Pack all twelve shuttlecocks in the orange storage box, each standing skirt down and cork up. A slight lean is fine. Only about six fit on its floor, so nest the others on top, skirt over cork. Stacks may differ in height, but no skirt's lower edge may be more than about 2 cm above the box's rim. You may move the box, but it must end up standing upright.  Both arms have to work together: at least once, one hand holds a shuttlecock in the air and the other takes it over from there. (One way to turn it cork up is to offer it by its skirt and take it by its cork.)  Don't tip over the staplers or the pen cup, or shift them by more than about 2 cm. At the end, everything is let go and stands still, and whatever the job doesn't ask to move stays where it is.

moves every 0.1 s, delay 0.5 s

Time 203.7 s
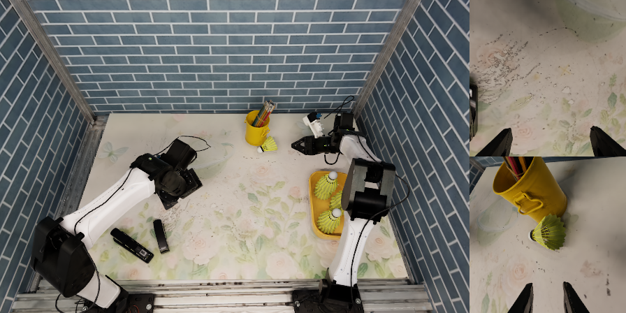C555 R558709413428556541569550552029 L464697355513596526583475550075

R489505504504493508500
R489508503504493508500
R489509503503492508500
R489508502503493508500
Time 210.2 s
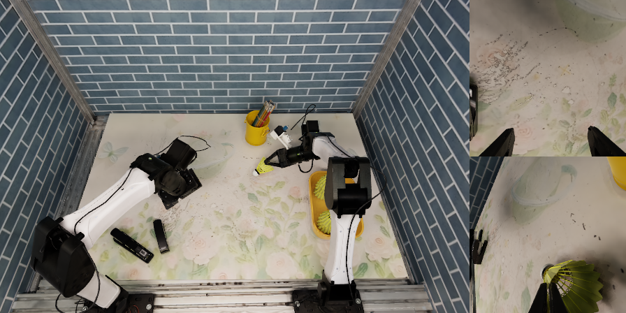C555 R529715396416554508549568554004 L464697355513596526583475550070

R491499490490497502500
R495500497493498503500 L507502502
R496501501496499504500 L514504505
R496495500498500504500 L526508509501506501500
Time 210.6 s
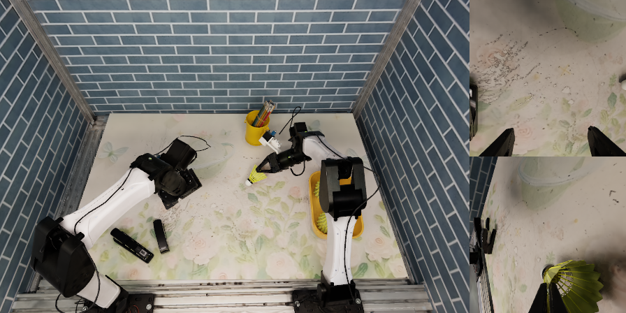C555 R521715387419558495548572551004 L464697355513596526583475550070

R497495500498500503500 L535510512503512502500
R497495500498500503500 L541511514505517502500
R497495500498500503500 L542509516507519503500
R497495500498500503525 L540508517508521503500
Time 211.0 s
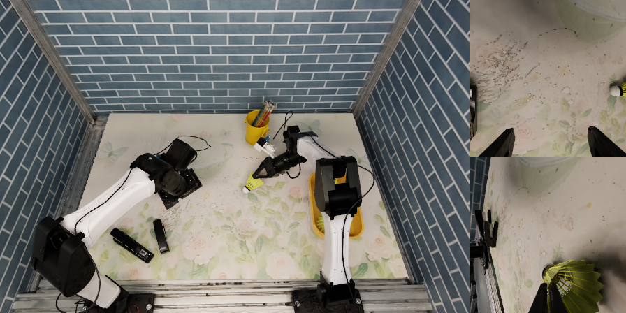C555 R519718383420559487548575546003 L464697355513596526583475550070

R497495500498500503525 L540507518509521503500
R507487503499500504515 L538507518509522504500
R517476506501500504500 L537507517510522504500
R524463504505501502516 L533507515509521504500
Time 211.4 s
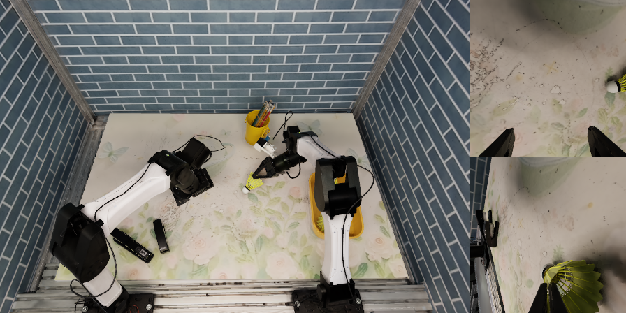C555 R519718383420559487548575546003 L474701358514596524588477542070

R529458500507503500516 L530506513509520504500
R525459496507503499508 L525504511508517503500
R526455490513504496500 L525504511508517503500
R530457484517505494500 L526504511508518503500
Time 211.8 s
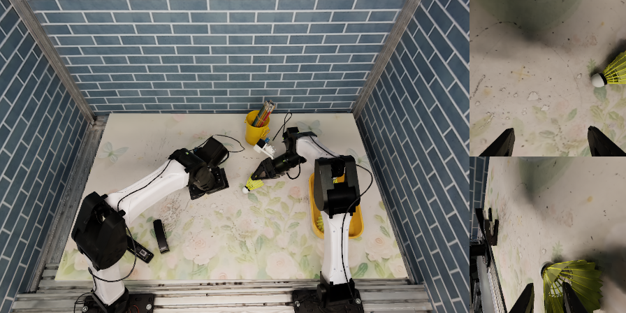C555 R519718382420559484547576544027 L485704363516595525595478522070

R528466485516505494500 L523504510507516503500
R532471490520506493500 L524505510507517503500
R534475492523506491500 L526506510507519504500
R526482493518505493500 L521504508506515503500
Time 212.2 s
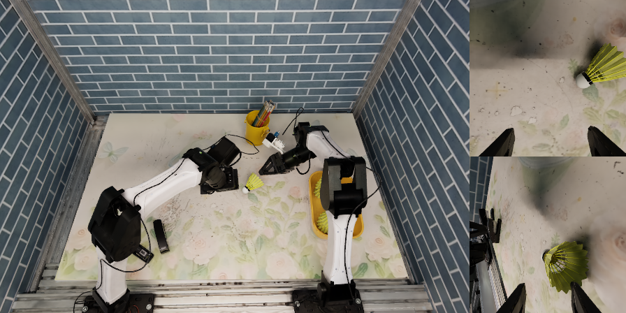C555 R527711383421560488549574546042 L493706366518595527598480503070

R527478496521506492500 L522506506506517503500
R528478497524506491500 L522506505507519504500
R532479492525508489500 L526506508508522504500
R532476495527508489500 L527508507507522504500
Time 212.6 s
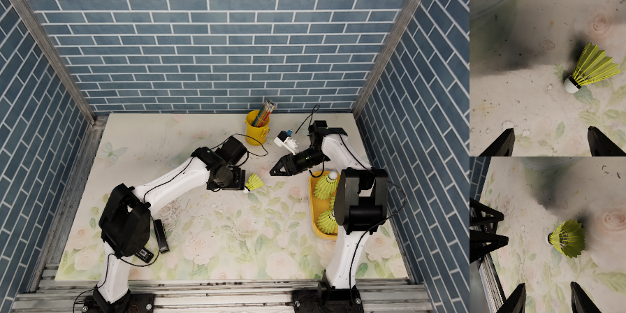C555 R536703377425566500556564552042 L499708370520594528598483487070

R523479502523506491500 L521506504506517503500
R519482504522505491500 L518506503505517502500
R518485504520505492500 L517506502505516502500
R518486501519506492500 L519505503505516501500
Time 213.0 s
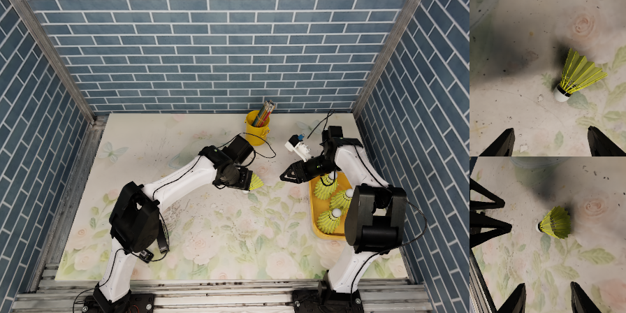C555 R544700372431571514564551557042 L505709372522593528595487471070

R517482503521506492500 L518507502505516501500
R514482505520505493500 L517507501505515501500
R513483506519505493500 L517506501505515501500
R513484507518505493500 L517505502505514500500
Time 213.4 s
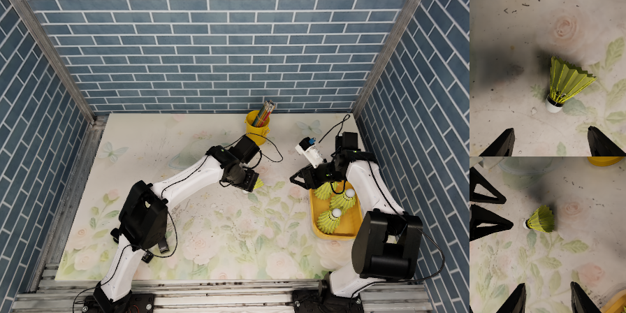C555 R551696369439573530571535561042 L509711374523593529589492456070

R513484506519506493500 L516507501505515500500
R513483505521506492500 L514508500505515500500
R511483506518505494500 L513507500504512499500
R508483509514504497500 L511507499503508499500
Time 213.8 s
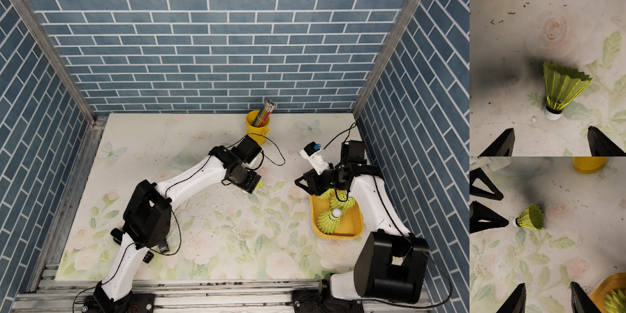C555 R555695367446573542576522562042 L511713375523593528583496445070

R506484511511503499500 L509508498501506499500
R505487509508503499500 L507509497500504500500
R505488507507502500500 L507509497500503500500
R504489506507502500500 L507509497
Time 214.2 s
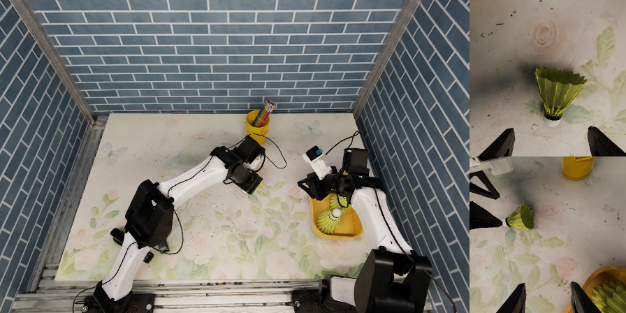C555 R557695366452571551579509561042 L513714376525592529576499435070

R503489505506502500500 L506506497
R501491503505501500500 L505504497
R500494502 L503503498
hold
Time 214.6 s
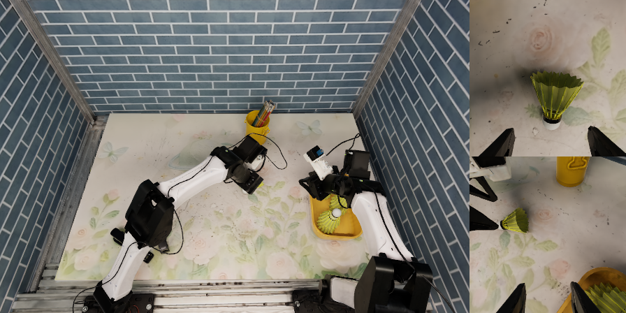C555 R558693367454569556580504560042 L514714376527592529573500432070

hold
hold
hold
hold
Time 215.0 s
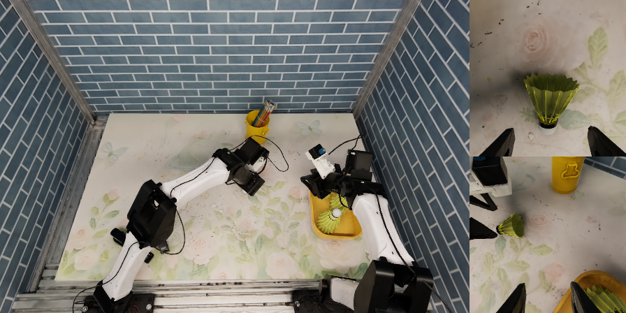C555 R559691368455566560580501559042 L515716376527592529572500431070

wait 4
L503511506500506500500
L507523511500512499500
L510530513500512499500
L512527515501508498500
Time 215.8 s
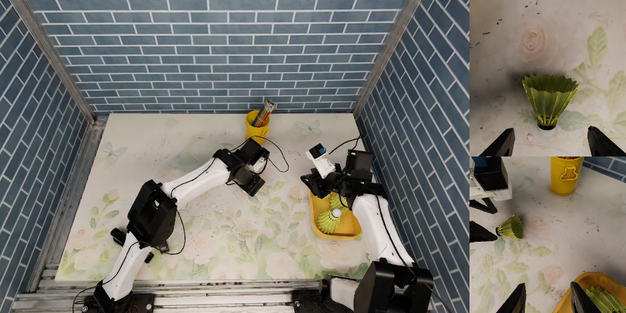C555 R559690369455566561581500559042 L516716376528592529572500431070

L512512516503504497500
L513499516505502495500
R500500500 L500500500500500500500
L500500500
L499500497
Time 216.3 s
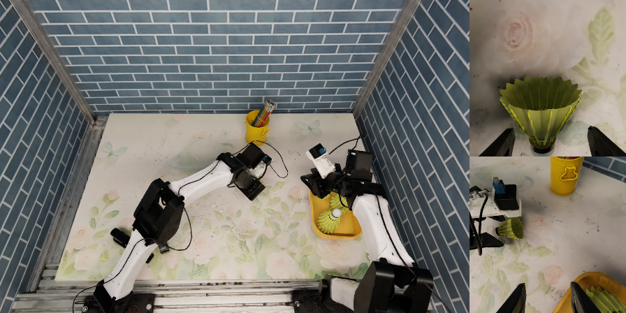C555 R559690369455566561581500559042 L517727375527593523566499424070

L498500499
L498497502500500500500
L498493505501500499500
L500492508
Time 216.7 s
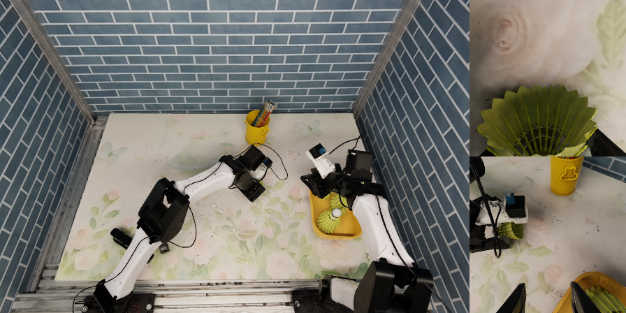C555 R559690369455566561581500559042 L518730377528593523564499423070

L503491510502500498500
L505492510502500497500
L504492510502500497500
L504492509502500497500
L503492509502500497500
L503492508502500498500
L502492508
L502492508502499498494
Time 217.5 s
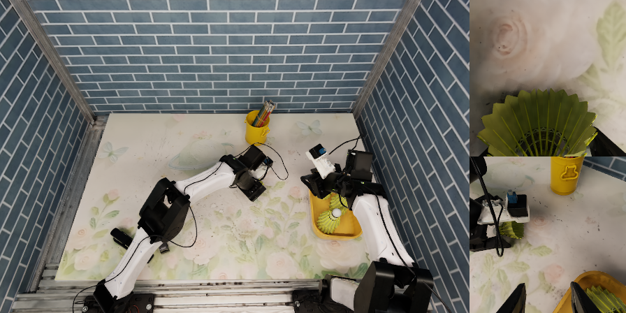C555 R559690368455566560581501559042 L518730377528593523564500423070

L501493507501499498494
L500494505501499499488
L500496503501500499488
L500499500500500500488
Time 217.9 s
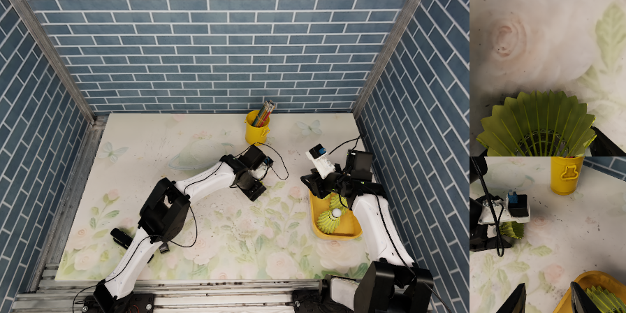C555 R559690368455566560581501559042 L519730378529593523564500423070

L500500499500500500488
L500500499500500500488
L500500499500500500488
L500500499500500500494
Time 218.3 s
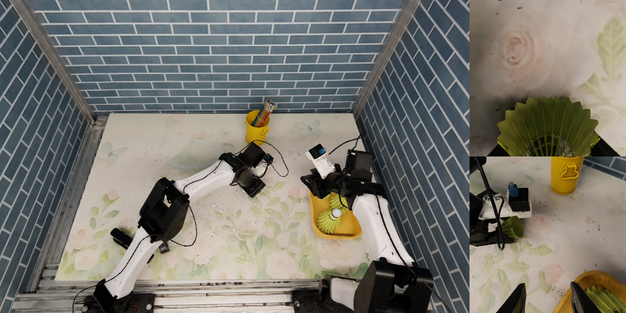C555 R559691368455566560581501559042 L519728380530592525564500423058

L500500499500500500494
L500500499500500500494
L500500499500500500504
hold
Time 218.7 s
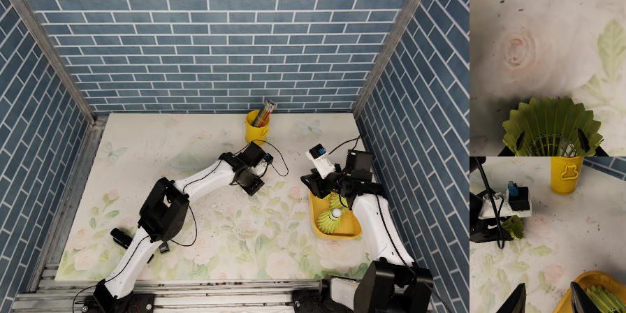C555 R559691368455566560581501559042 L519728380531592525564500423047

hold
L500488498499499500500
L500476498498498499500
L501464495494492497500
L502456493490486495500
L501457487486481494500
L498463480483479494500
L496473474480478495500
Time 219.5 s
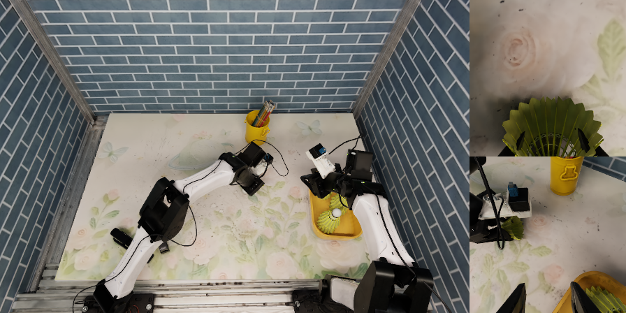C555 R559690369455566560581501559042 L519728380530592525564500423047

L496476471479477496500
L498474474480476495500
L500475476481476494500
L500480476481477494500
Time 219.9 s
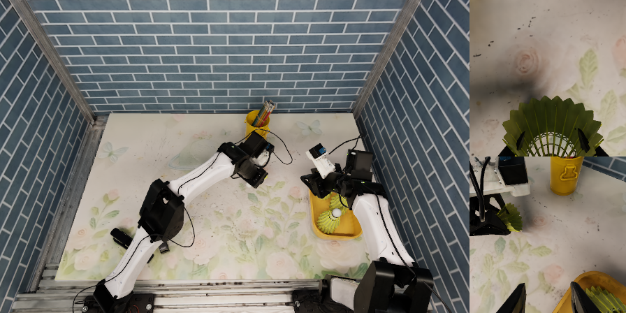C555 R559690369455566560581501559042 L522715380534591524572491431047

L500482476481477494500
L501478477482477493500
L502473479483477492500
L503469479484477492500
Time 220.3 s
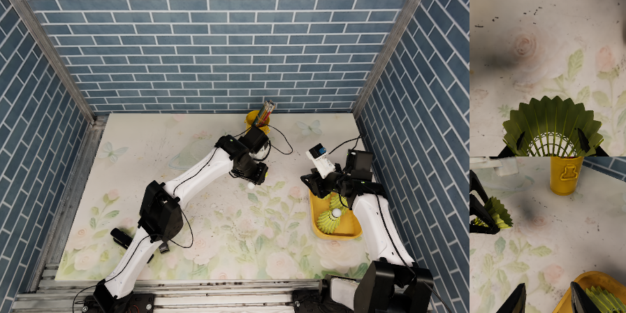C555 R559690369455566560581501559042 L521708375535592516584476452047

L502467479485477492500
R493497493 L502468479484477492500
R487494487 L501470480484477492500
R479490478507495501500 L501473481484477492500
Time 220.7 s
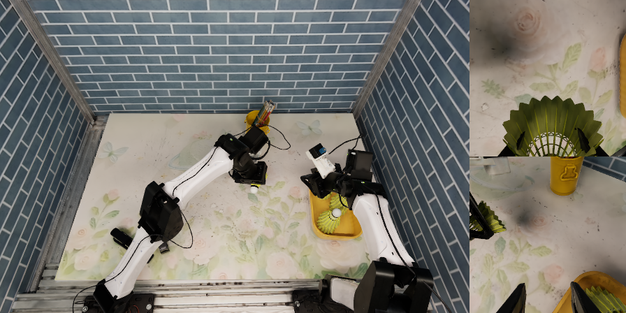C555 R559690369455566560581501559042 L521707370537593508591465477047

R473488470513490501500 L501475482484477492500
R472492467517487502500 L503475485485477491500
R470491470520484503500 L505473487485477490500
R470489475522482503500 L505473488486477490500
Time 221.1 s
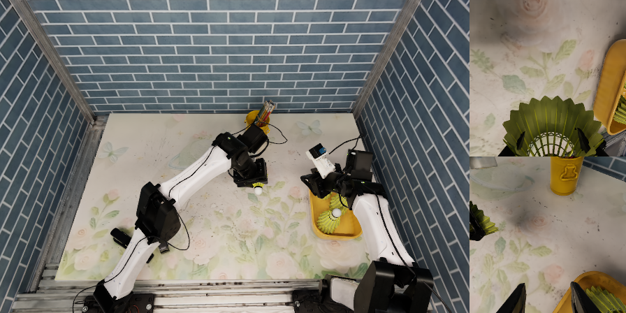C555 R559690368455566561581501559042 L523702367542591503590458503047

R470488477523481503500 L505474489485477490500
R471487480523481503500 L504475490486477490500
R473489482522482502500 L504476492487479490500
R478491487518485502500 L503477493490483492500
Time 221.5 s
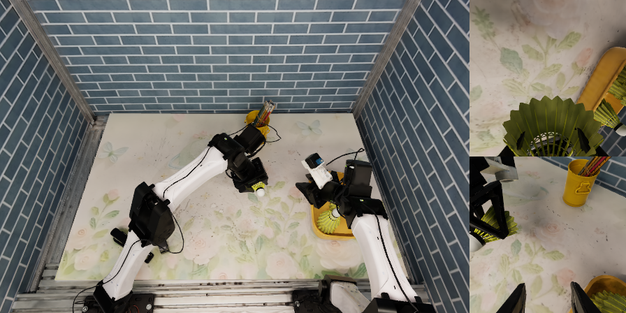C555 R552686359449557564576495565042 L522700362547588499584456531047

R480494491516487501500 L504478495491485492500
R482496494515488501500 L503479495492486493500
R483498494514489501500 L501481495493487494500
R485498495513491501500 L501481495494489494500
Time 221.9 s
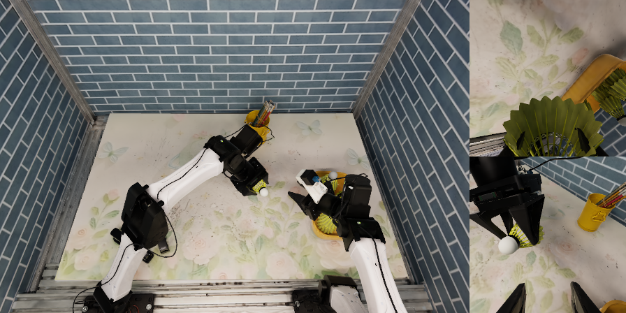C555 R544682352436542565565484574042 L523697360553585498572457554047

R489498496511493500500 L501481496496492495500
R490499499510494500500 L501481496496492495500
R490501501510494501500 L501482496496492495500
R489504502510493501500 L500483495495491495500
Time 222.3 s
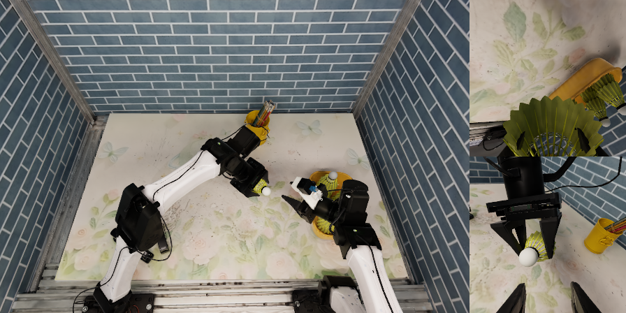C555 R539680349427531561556475579042 L524696359557582498561459568047

R491505501509494501500 L500482495496493495500
R494502500507496500500 L500482496497495495500
R495500498506497500500 L500482496499497496500
R496501497504498499500 L500484496500499497500
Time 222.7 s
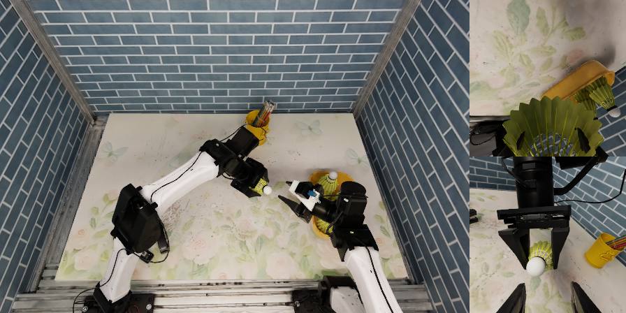C555 R536678349423524559551468580042 L524695359559581499553462575047

R497504497 L499485495
R497505497 L499485496
R498505498 L499486496
R499504499 L499491497
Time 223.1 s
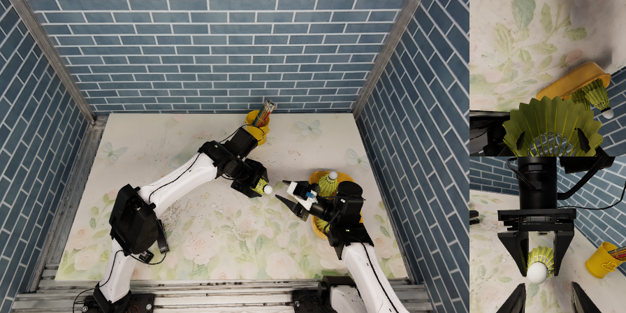C555 R534679350420520556547464580042 L525694358561579500548464580047

L499497498
L499502499
L499503499
L499503499
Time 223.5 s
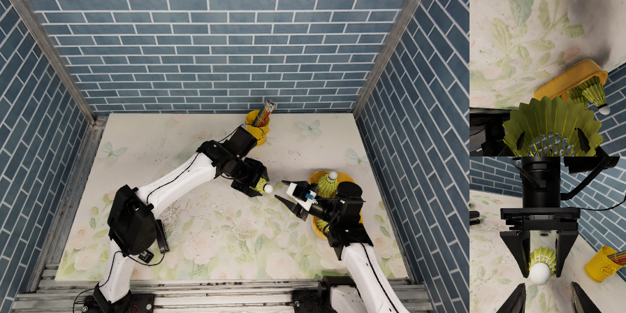C555 R533679350419519555546462581042 L525692358563578500546462580047

L499503499
L500503500
L500502500
L500502500
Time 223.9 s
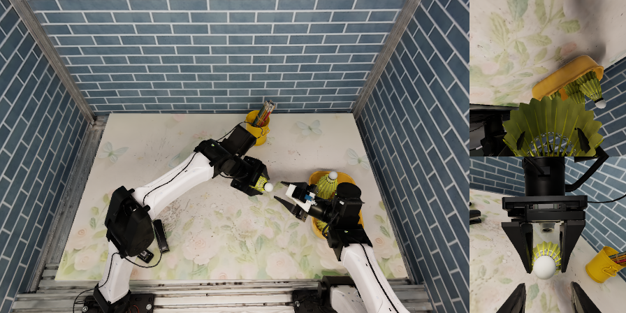C555 R533680349419519555545462581042 L525690358564577501546461580047

hold
hold
hold
R489504504
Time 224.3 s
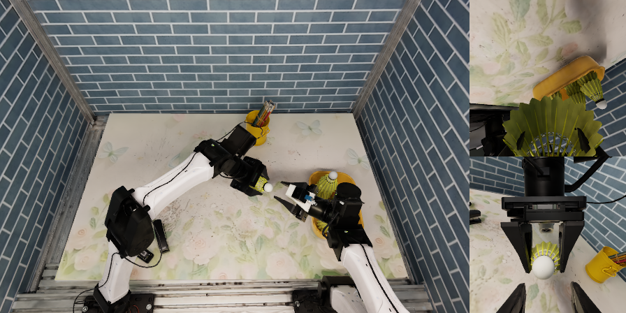C555 R533680349419519555545461580042 L524690358563577501546462580047

R478509508
R477509512
R484505516500503501500
R493498515501505502500
R495496512501504502500
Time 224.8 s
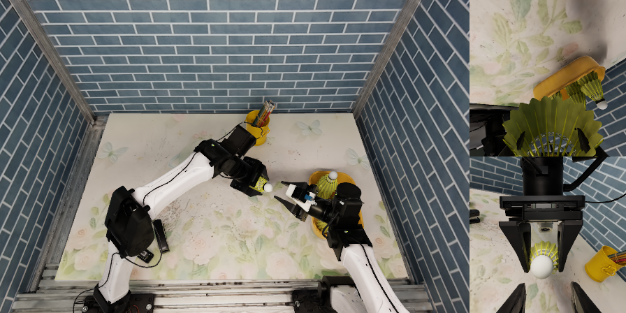C555 R533680350419519555545461580042 L524690357563578500546462580047

R499495509501503502500
R500497506
R501497505
R500497504
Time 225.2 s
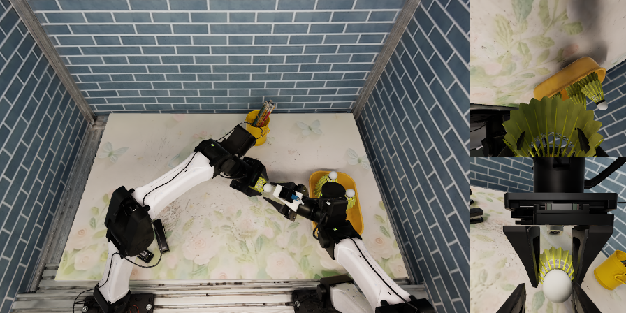C555 R525684351418521553543462582042 L524690357563578500546463581047

R500498503500501501494
R500498503499501501494
R500498502500501501488
R500498501500500501488
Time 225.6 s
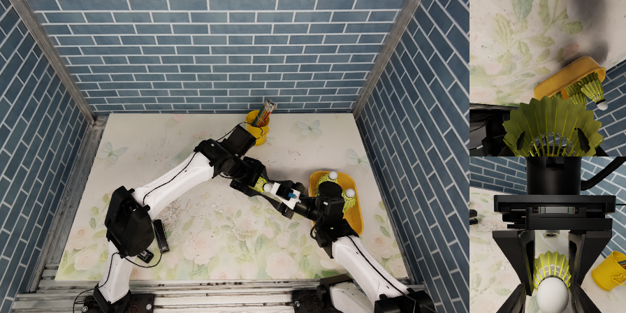C555 R524683353419520555545461580042 L524690357563578500546463581047

R500498501500500500488
R500499500500500500488
R499499500500499500488
R499499500500499500488
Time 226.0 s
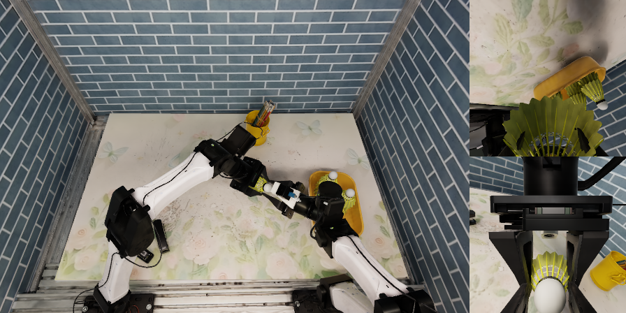C555 R525683353419519555545461580035 L524690357563578500546463581047

R499499500500499500494
R499499499500499500494
R499499499500499500494
R500498499500499500504
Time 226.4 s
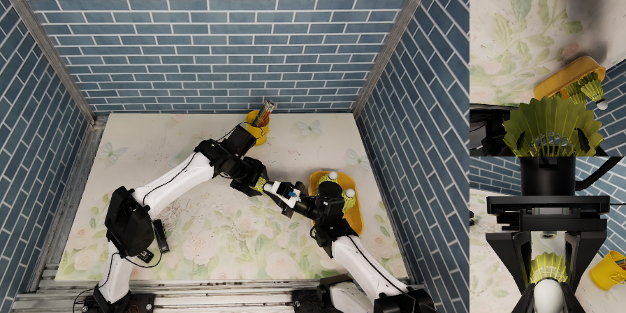C555 R525683354419519556546461580024 L524690357563578500546462581047

R500499499
R499499499
R499498499 L500500500500500500540
R500499499 L500500500500500500540
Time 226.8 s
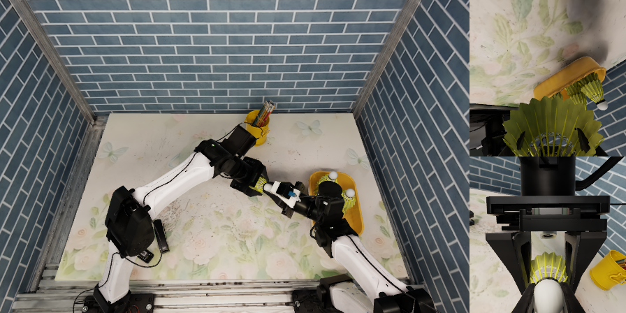C555 R525683354419519556546461580024 L524690357563578500546463581047

R500499500 L500500500500500500525
hold
hold
hold
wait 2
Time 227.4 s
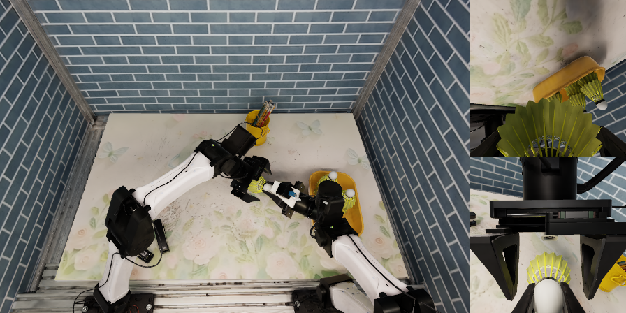C555 R524683354419519555545462581024 L524690358563578501546462581086

R508497496 L494494500
R514494490 L489488500
R526491486495507500500 L482480499
R533491483490512499500 L476472498
R537497484484515499500 L470467499
R538503486479517499500 L467461499
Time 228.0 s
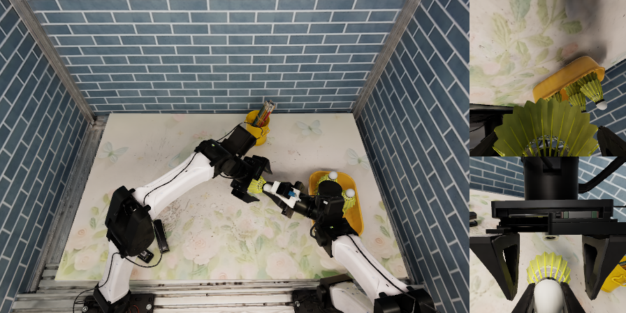C555 R524683353418519554545462581024 L524690358563577501546462581088

R539511489476518499500 L467462497
R538515488474519500500 L470465495
R537516489475519500500 L473472494
R536515488475520500500 L475477494
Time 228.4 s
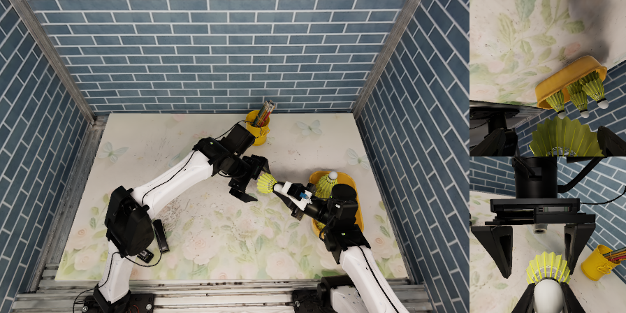C555 R533677350424519562552462576024 L522688357562578499547464581088

R534513488476520499500 L479480495
R534512488477520499500 L482482496
R533512488478520499500 L486484495
R532513489478521499500 L488485496
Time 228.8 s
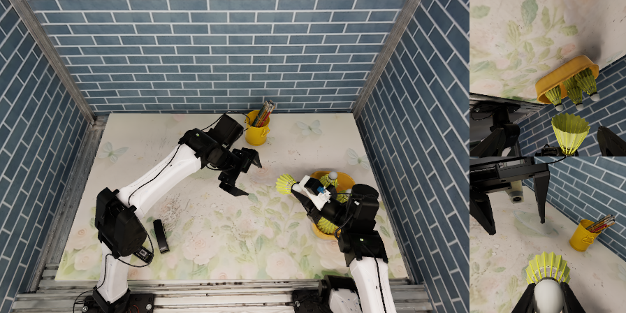C555 R546674348437531571566474570024 L515681358563578500546464581088

R530513490477521499500 L490485496
R530512490477521500500 L490485496
R530511490478522500500 L490485497
R530511489478523500500 L490485497
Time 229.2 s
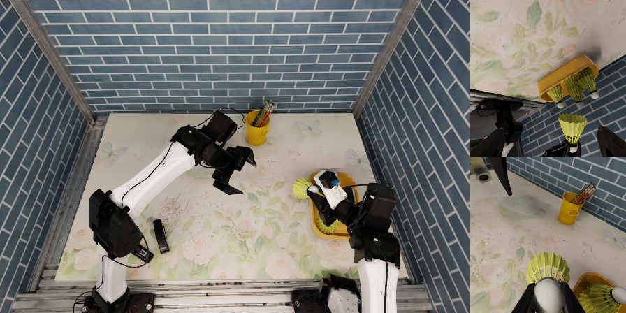C555 R556672346452544576579485559024 L511679358562578499546464581088

R526510489479523500500 L492487497
R525509490480522500500 L495494498
R520509491484519500500 L498501498
R517509491485517500500 L500505500
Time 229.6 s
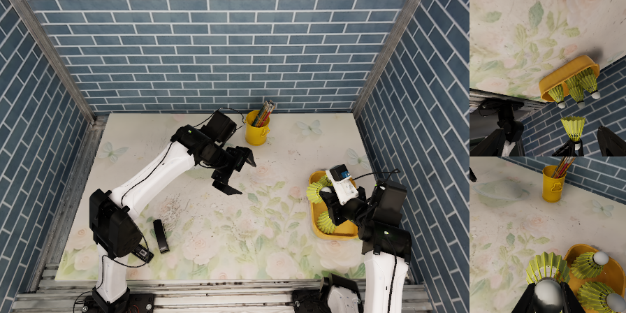C555 R565672345468559574589492545024 L511679358562578498547464581088

R514508491486515500500 L500505500
R513506492487514499500 L500505500
R511505493489513499500 L500505501
R511506493489513499500 L500505501
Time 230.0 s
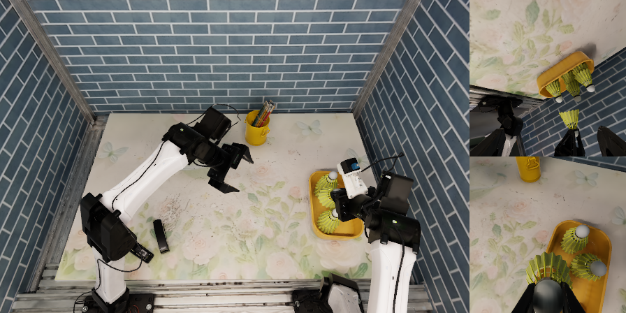C555 R573673343482571568596498527024 L509674357564577501546461580088

R512505493488514499500 L501503501
R510504494491512499500 L501503501
R507505494493508499500 L501503501
R504506494495505500500 L501503501
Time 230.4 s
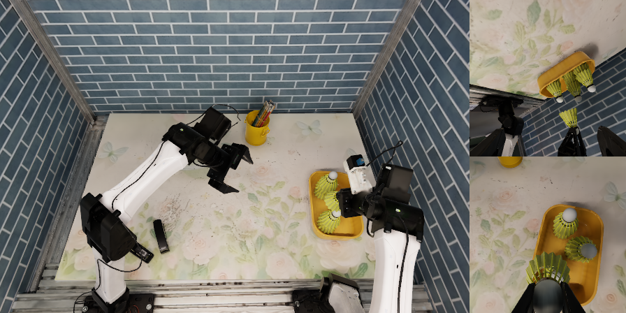C555 R577674343491579560599500515024 L509674357564577500546462580088

R502505496497503500500 L501503501
R502503497498503500500 L501503501
R502503498498503499500 L501502501
R501503498 L501502501
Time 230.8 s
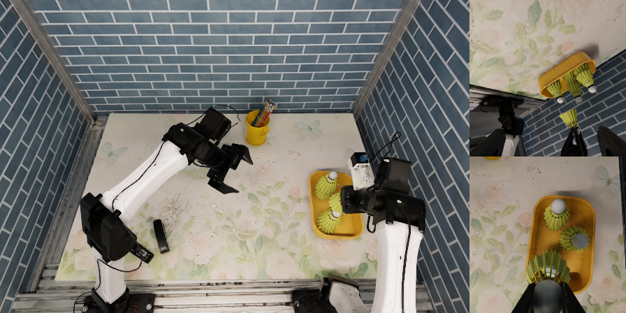C555 R579674342497584554600500505024 L508674357563577500546462580088

R500502499 L501502501
R501502499 L501502501
hold
hold
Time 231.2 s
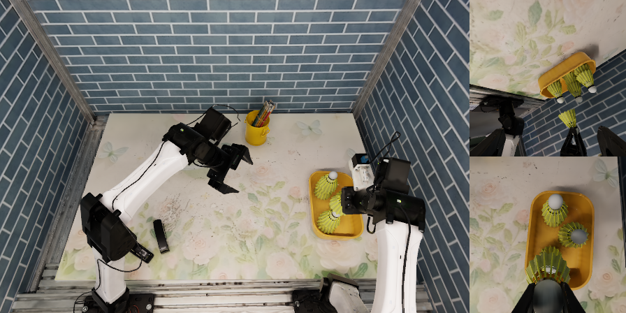C555 R580675341498585552600500502024 L508674357563577500546462580088

hold
hold
R500514503
R500526505
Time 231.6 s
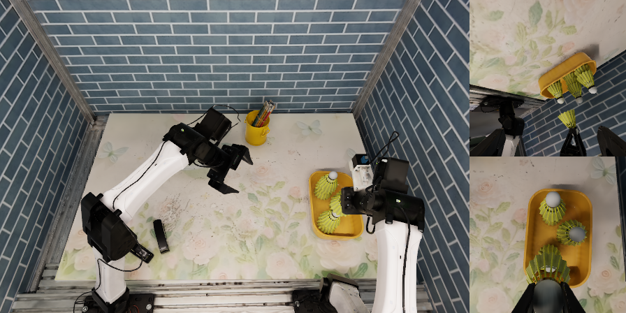C555 R580675341500586551600500501024 L509675357563578500546463581088

R500537506
R500536508503499499500
R501532510505499498500
R502529510506500498500
R502523510506500498500
